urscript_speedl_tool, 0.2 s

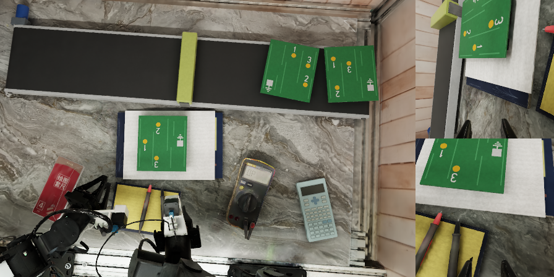R -84 887 -81, -8 73 68, 99 1 11, 26. L -269 892 -12, 42 52 74, 8 79 -61, 26. Camera 981, -1 99 11, 100 1 0

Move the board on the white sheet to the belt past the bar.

speedl(in_tool([0.040, 0.140, -0.009, -0.15, 0.12, -0.36]), a=5) # right
rq_move(180) # right
speedl(in_tool([0.051, 0.035, 0.052, -0.01, 0.15, 0.35]), a=5) # left
rq_move(181) # left
